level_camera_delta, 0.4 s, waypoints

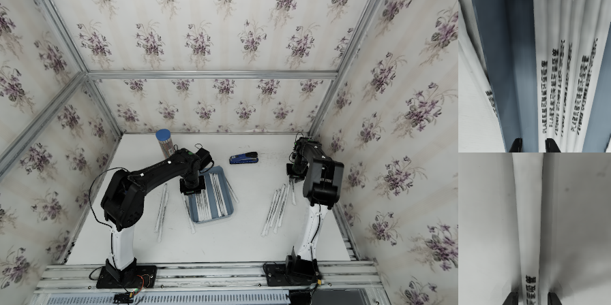R 331 848 538, 0 100 -4, 99 0 -13, 20. L -143 794 426, -2 100 -3, 98 3 20, 15. Camera 861, 1 76 65, 100 -1 0

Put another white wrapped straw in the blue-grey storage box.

R500505503502500500486 L380495445502518499501
